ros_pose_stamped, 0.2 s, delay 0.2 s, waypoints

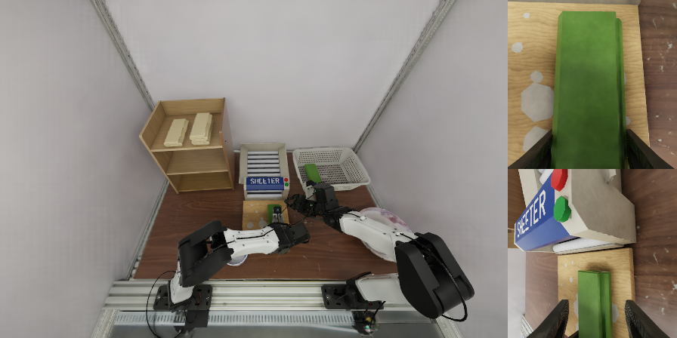R 335 -122 95, 50 58 -64, -5 -73 -69, 52. L 233 -51 31, 54 -2 -84, -1 -100 2, 70. Camera -42 39 795, 64 1 -77, 0 -100 -1
right_pose: {position: {x: 0.3355, y: -0.1222, z: 0.0951}, orientation: {x: -0.899, y: 0.117, z: -0.234, w: 0.351}}
right_gripper: {position: 0.0522}
left_pose: {position: {x: 0.2333, y: -0.0508, z: 0.0314}, orientation: {x: 0.959, y: -0.003, z: 0.283, w: 0.011}}
left_gripper: {position: 0.0701}

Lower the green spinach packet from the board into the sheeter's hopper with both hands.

right_pose: {position: {x: 0.3335, y: -0.1082, z: 0.0891}, orientation: {x: -0.898, y: 0.118, z: -0.237, w: 0.352}}
right_gripper: {position: 0.0524}
left_pose: {position: {x: 0.2313, y: -0.0448, z: 0.0434}, orientation: {x: 0.957, y: 0.025, z: 0.253, w: 0.139}}
left_gripper: {position: 0.0634}
